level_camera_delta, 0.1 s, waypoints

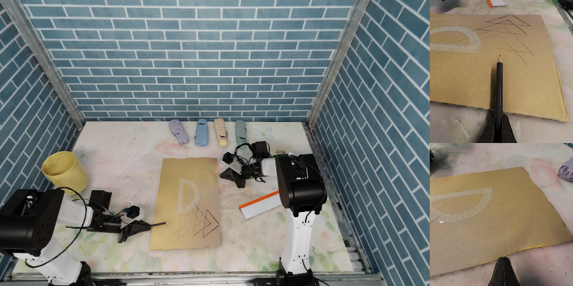R 41 818 538, -85 51 15, 19 1 98, 0. L -232 849 340, 87 49 11, 14 -2 -99, 7. Camera 862, 1 75 66, 100 -1 0

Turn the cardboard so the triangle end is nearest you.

R501486499494509499500 L497488505502497503493
